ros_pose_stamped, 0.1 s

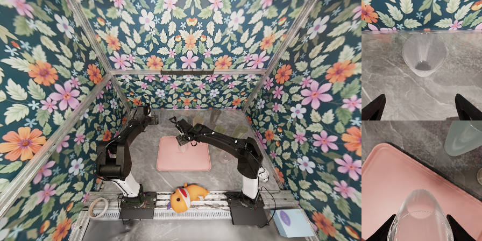R 339 47 125, 38 23 -90, 52 -85 0, 63. L 497 289 163, 74 -2 -68, -3 -100 0, 92. Camera -46 64 803, 63 0 -78, -1 -100 0
right_pose: {position: {x: 0.3390, y: 0.0472, z: 0.1249}, orientation: {x: -0.938, y: -0.263, z: -0.219, w: 0.061}}
right_gripper: {position: 0.0634}
left_pose: {position: {x: 0.4972, y: 0.2892, z: 0.1631}, orientation: {x: 0.915, y: -0.012, z: 0.402, w: 0.005}}
left_gripper: {position: 0.0925}

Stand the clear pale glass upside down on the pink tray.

right_pose: {position: {x: 0.3380, y: 0.0452, z: 0.1229}, orientation: {x: -0.939, y: -0.260, z: -0.216, w: 0.057}}
right_gripper: {position: 0.0531}
left_gripper: {position: 0.0930}
